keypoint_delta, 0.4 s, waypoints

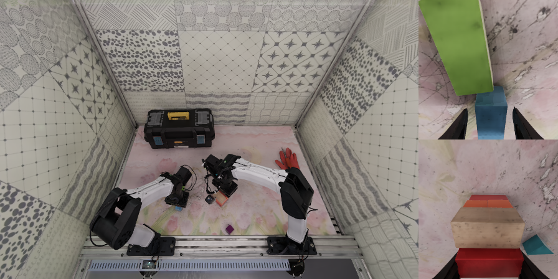R 75 809 340, 1 100 2, -72 -1 69, 59. L -144 874 298, 1 100 1, 98 -1 -21, 51. Camera 903, 0 78 63, 100 -1 0

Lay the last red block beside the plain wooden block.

R500507498493499507510500494 L501505499502500495494499498
